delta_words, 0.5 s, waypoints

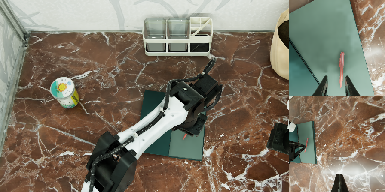R 267 888 302, -23 87 43, 92 34 -20, 0. L 47 1008 385, 1 100 9, 86 4 -51, 30. Camera 1043, -7 90 44, 100 8 0

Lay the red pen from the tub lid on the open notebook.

R right 0 L left 35 up 97 near 42 tipnear 1 cw 1 tipright 2 close 1
